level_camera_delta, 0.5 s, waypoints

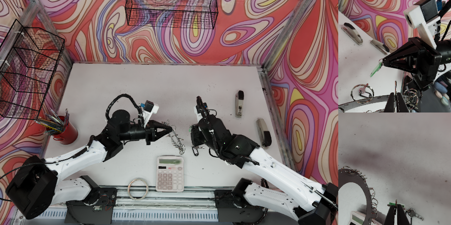R 108 731 356, -36 65 67, 93 15 35, 3. L 6 705 334, 98 12 14, 19 -61 -77, 2. Camera 932, 1 87 50, 100 -1 0

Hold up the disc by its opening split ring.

R489471481502536506497 L507494497453506505498
